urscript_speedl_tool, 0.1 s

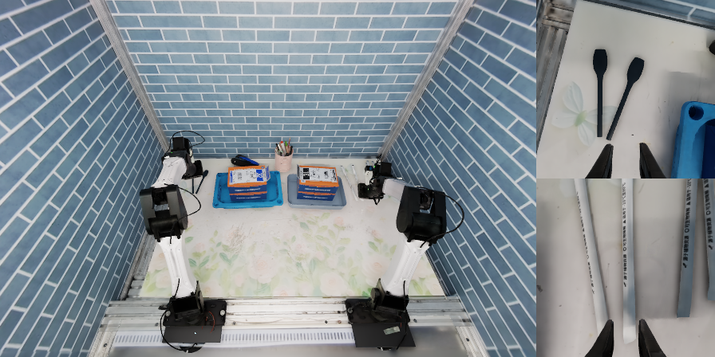R 457 840 619, 2 87 49, 100 0 -5, 22. L -330 754 664, -5 87 50, 97 -7 21, 22. Camera 876, 0 76 65, 100 -1 0

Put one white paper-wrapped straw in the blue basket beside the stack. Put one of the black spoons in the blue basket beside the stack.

speedl(in_tool([0.000, 0.000, 0.000, 0.00, 0.00, 0.00]), a=5) # right
rq_move(196) # right
speedl(in_tool([-0.044, -0.063, 0.098, 0.08, -0.05, 0.00]), a=5) # left
rq_move(196) # left
